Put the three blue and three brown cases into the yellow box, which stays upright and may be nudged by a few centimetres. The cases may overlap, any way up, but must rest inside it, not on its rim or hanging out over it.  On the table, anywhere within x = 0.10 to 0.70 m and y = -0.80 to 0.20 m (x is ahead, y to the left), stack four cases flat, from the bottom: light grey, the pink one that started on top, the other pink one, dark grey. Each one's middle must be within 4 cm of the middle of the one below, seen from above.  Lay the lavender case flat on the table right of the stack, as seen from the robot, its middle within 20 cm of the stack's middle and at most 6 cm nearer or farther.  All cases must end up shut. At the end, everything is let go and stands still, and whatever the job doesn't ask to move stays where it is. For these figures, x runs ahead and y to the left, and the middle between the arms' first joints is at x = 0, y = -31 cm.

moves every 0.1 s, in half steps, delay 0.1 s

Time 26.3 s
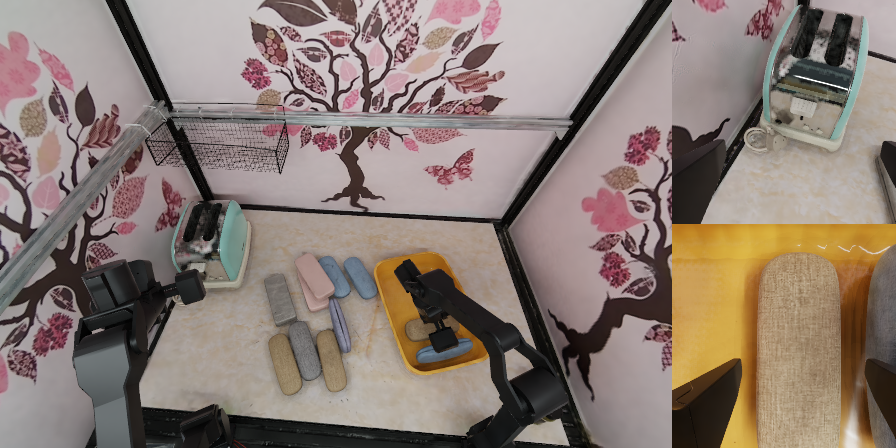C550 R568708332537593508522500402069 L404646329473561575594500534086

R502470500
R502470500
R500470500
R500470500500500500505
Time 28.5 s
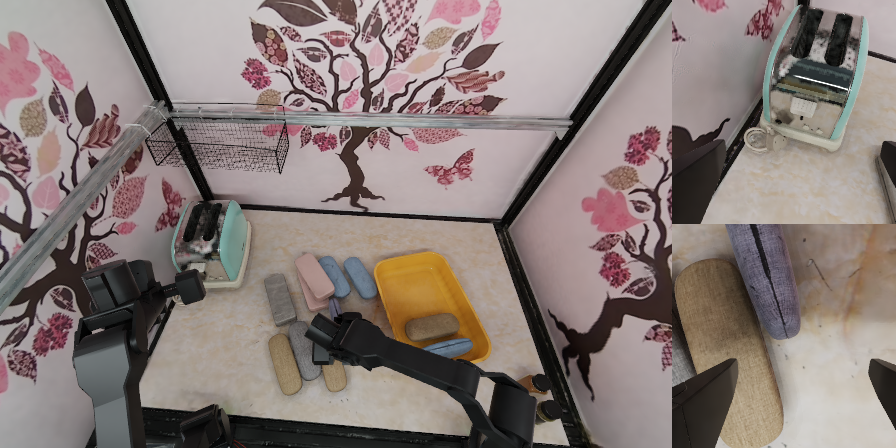C550 R502706306497596527599500512074 L404646329473561575594500534086

R456506451500464500500
R484504481498486500500
R498502496
hold
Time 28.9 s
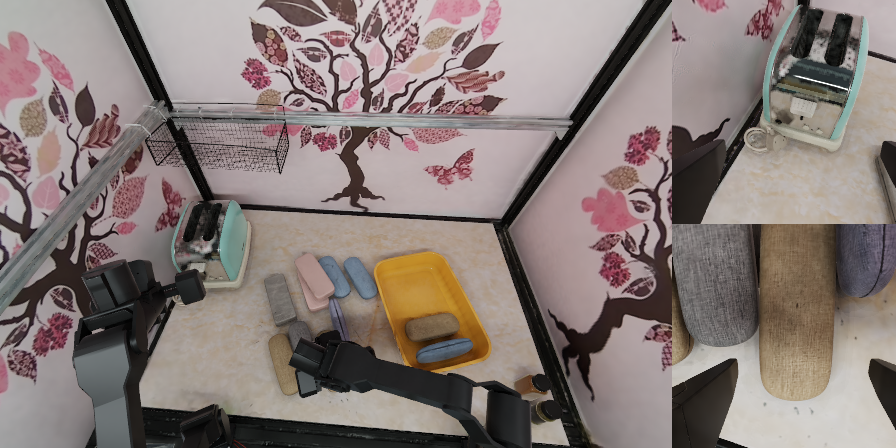C550 R497707299493597525596500527074 L404646329473561575594500534086

hold
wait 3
R498510500
R498522500
R498530498500502500500
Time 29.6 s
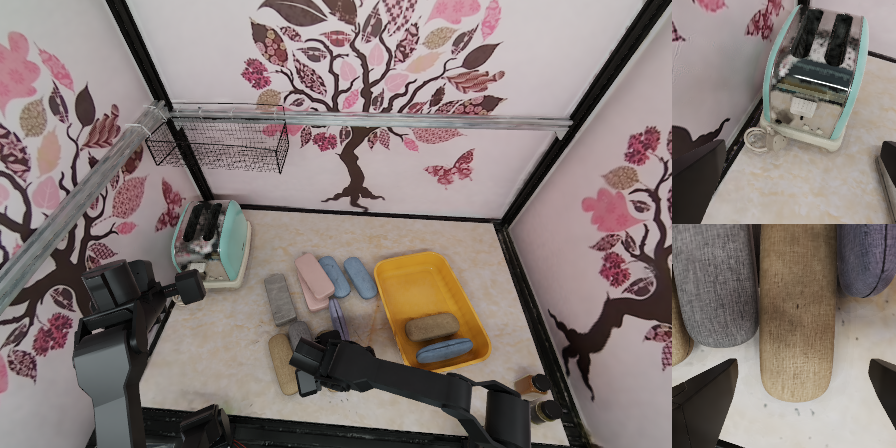C550 R496709299493597525596500527074 L404646329473561575594500534086

R498530498
R498528498
R498528500500502500500
R498530500
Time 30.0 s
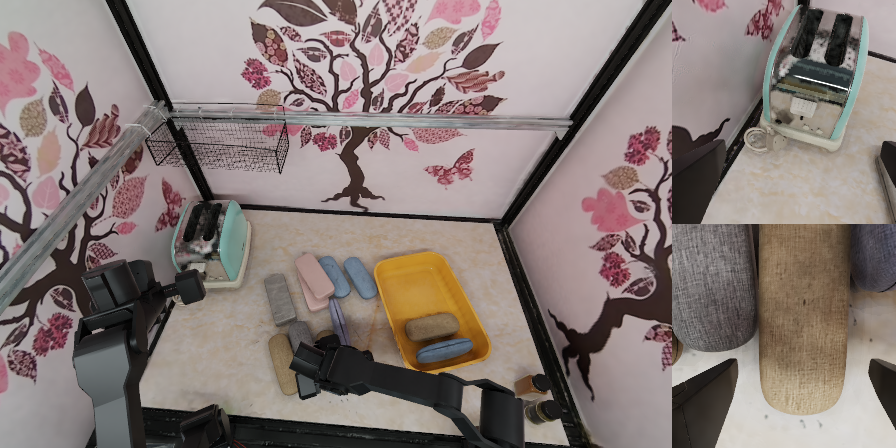C550 R496714299493597525596500527074 L404646329473561575594500534086

R500530500
R500528500
R500526500
R502522500
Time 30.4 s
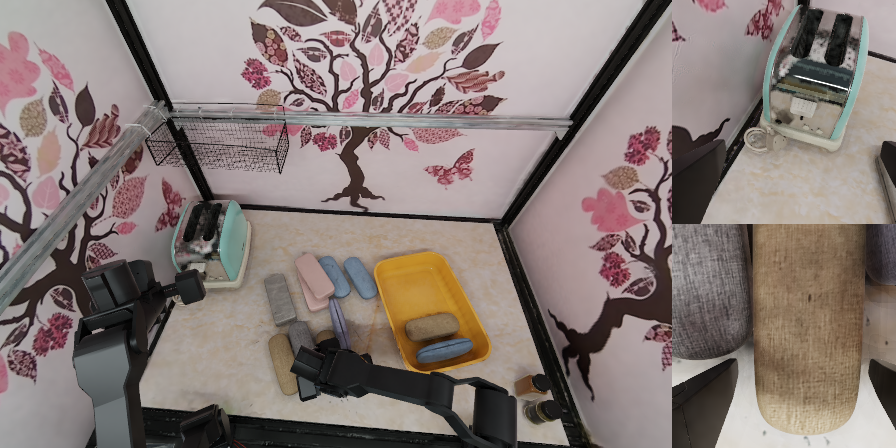C550 R496720299493597525597500526074 L404646329473561575594500534086

R502520500
R502512500500500498465
R500504500500500498465
R500500500502500500479
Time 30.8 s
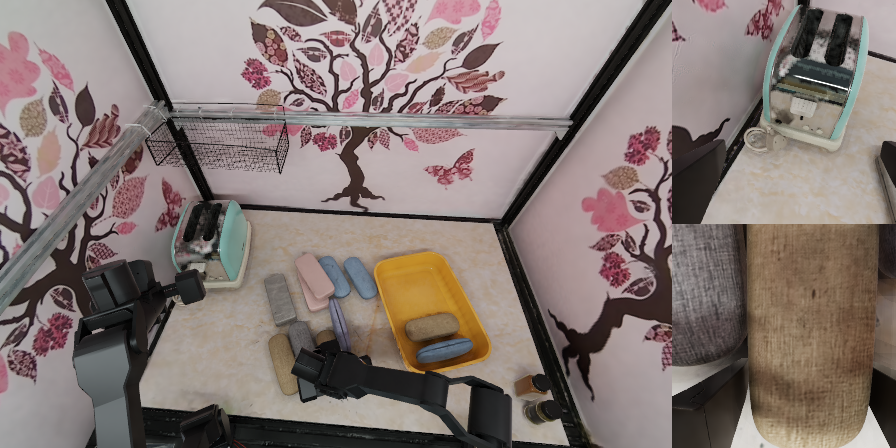C550 R496722299494597525597500526054 L404646329473561575594500534086

R500500500502500500486
R500500500500500500486
R500500500500500500486
R498492500
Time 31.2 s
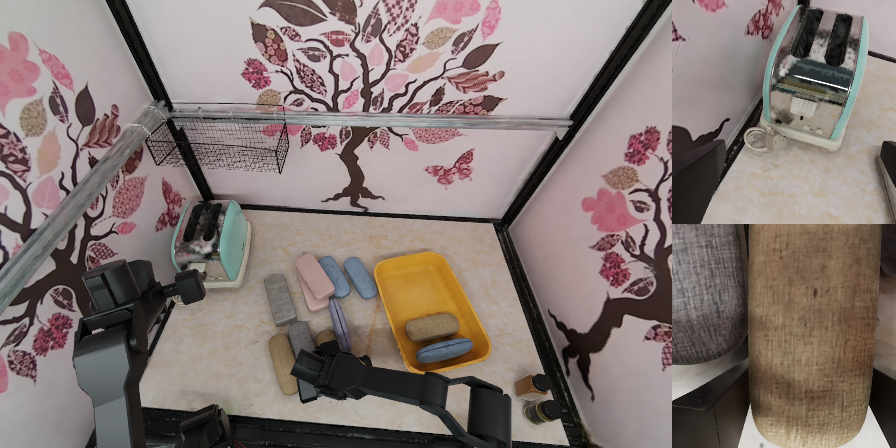C550 R496722299493597525596500526054 L404646329473561575594500534086

R494482498
R496474498
R498474498
R500474500
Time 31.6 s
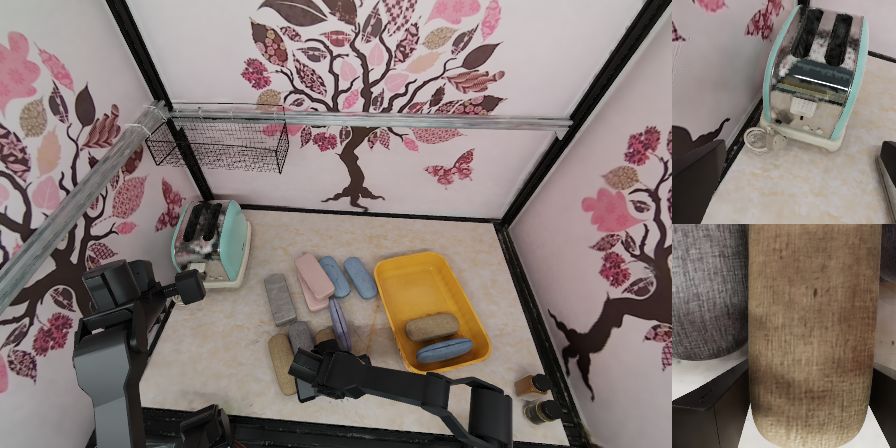C550 R495719299494597525596499526054 L404646329473561575594500534086

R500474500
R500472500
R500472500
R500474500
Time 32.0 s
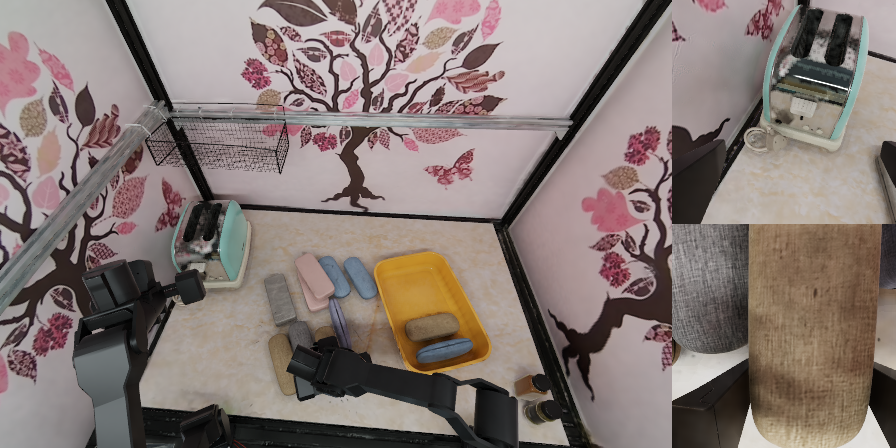C550 R495713299494597525596499526054 L404646329473561575594500534086

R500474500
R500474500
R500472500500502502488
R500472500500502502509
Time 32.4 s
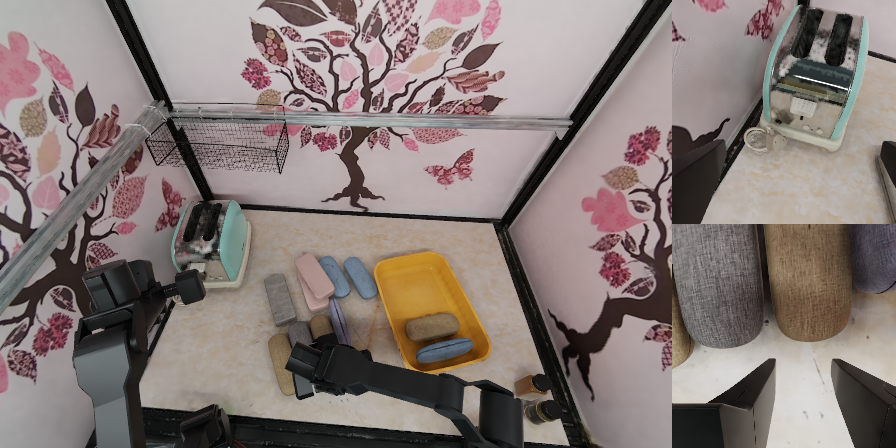C550 R495708299493596526596500526041 L404646329473561575594500534086

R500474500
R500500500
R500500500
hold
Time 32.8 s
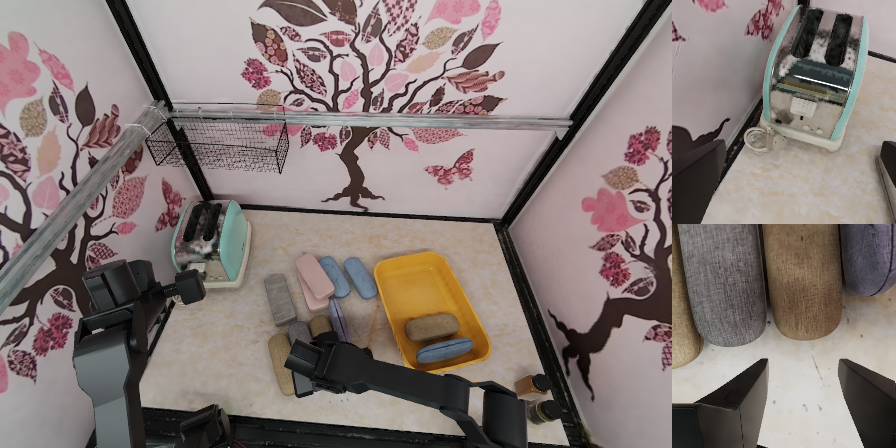C550 R495706299493596526597500526039 L404646329473561575594500534086

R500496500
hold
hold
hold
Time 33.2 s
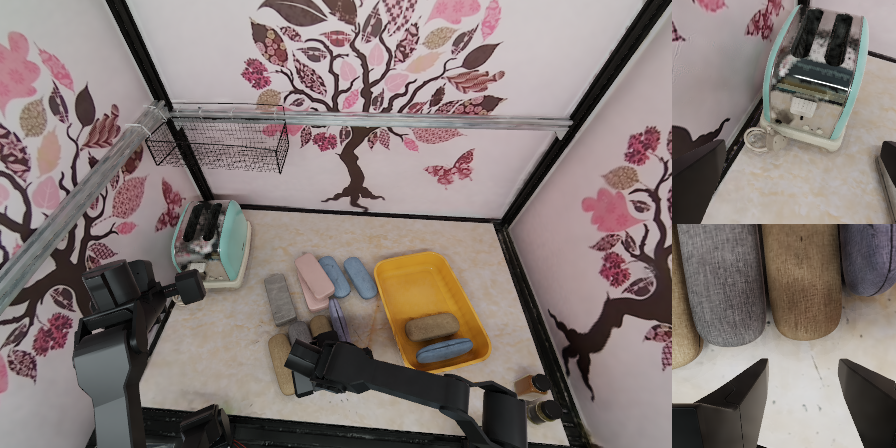C550 R495706299493596526597500526039 L404646329473561575594500534086

hold
R494498500
R478494506502498500500
R459490511502494500500
R441486515502492502500
R429486518504490502500
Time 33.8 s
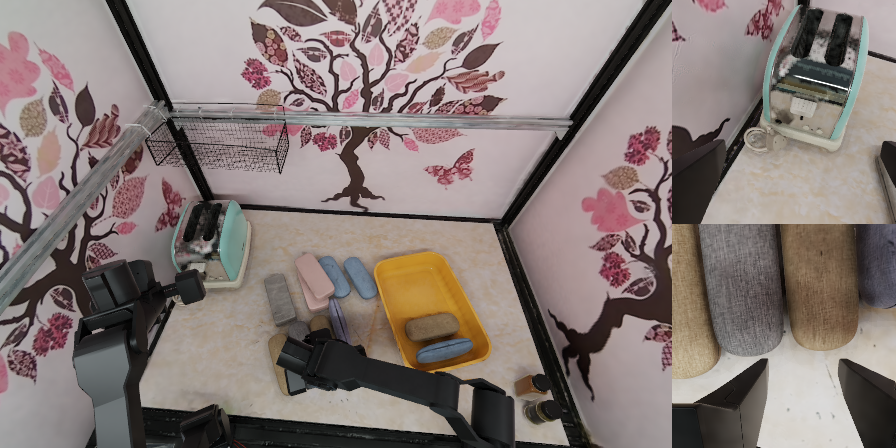C550 R488704301492596526596500528039 L404646329473561575594500534086

R421488518504490502500
R419492516504488500500
R421496514504488500500
R427500514504490502500
